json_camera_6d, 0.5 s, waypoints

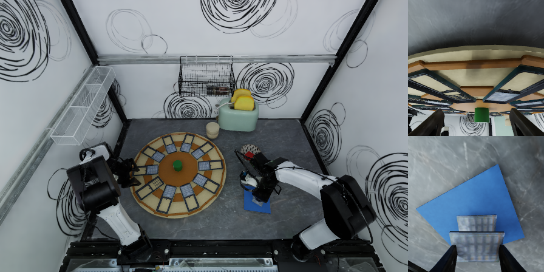R 260 272 861, 1 64 76, 58 -62 52, 51. L -319 195 898, 47 47 74, -30 -71 64, 74. Camera 885, 0 -64 -77
{"right": {"position": [0.260, 0.272, 0.861], "rotation": [-0.811, -0.444, 0.380, 0.585, -0.622, 0.521], "gripper": 0.051}, "left": {"position": [-0.319, 0.195, 0.898], "rotation": [-0.832, 0.520, 0.193, -0.296, -0.710, 0.639], "gripper": 0.074}}

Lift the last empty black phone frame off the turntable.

{"right": {"position": [0.260, 0.272, 0.861], "rotation": [-0.811, -0.444, 0.381, 0.585, -0.622, 0.521], "gripper": 0.046}, "left": {"position": [-0.313, 0.225, 0.859], "rotation": [-0.719, 0.693, 0.054, -0.567, -0.630, 0.531], "gripper": 0.075}}
